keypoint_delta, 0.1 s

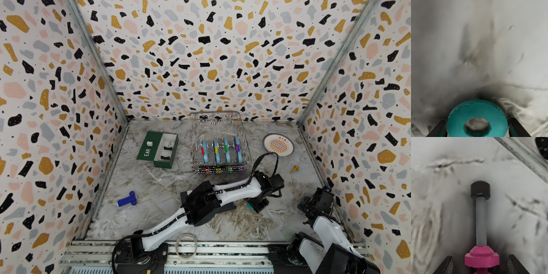R 506 850 298, 42 79 45, 73 0 -68, 50. L 240 856 310, 9 99 5, 58 -1 -82, 56. Camera 870, 1 77 64, 100 -2 0

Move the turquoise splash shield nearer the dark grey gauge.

R498505497503499497497499504 L500500500507500490493500510
